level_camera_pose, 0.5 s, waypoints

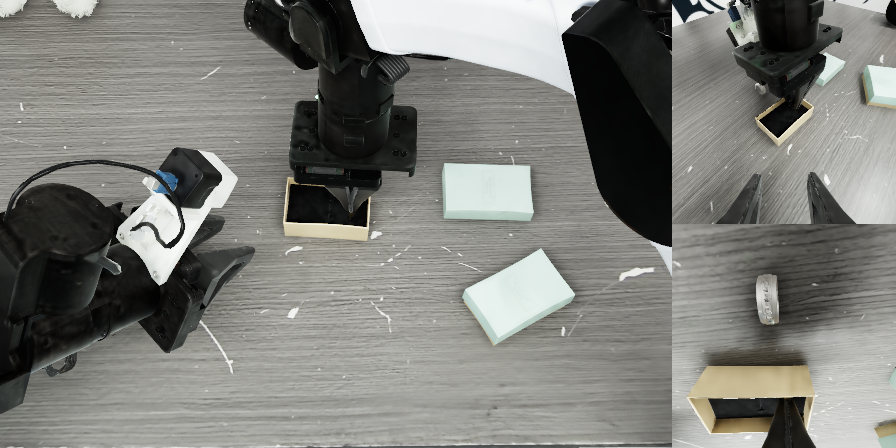R 25 701 392, 1 99 -12, 100 -1 -6, 2. L -79 644 316, 64 49 59, 68 0 -74, 31. Camera 733, 1 89 46, 100 -2 0
R506675348501599488600499494002 L480661329564549559568500426031

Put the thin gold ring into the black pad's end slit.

R506677348501599488600499494010 L480661329564549559568500426032
